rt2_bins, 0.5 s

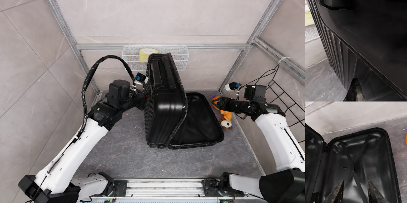R 374 -295 281, 69 37 -63, 11 -90 -41, 39. L 351 95 381, 74 -54 -40, -59 -81 0, 0. Camera -48 63 802, 64 0 -77, 0 -100 0

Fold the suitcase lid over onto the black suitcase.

0 136 149 165 159 118 129 255 129 122 130 130 130 129 255
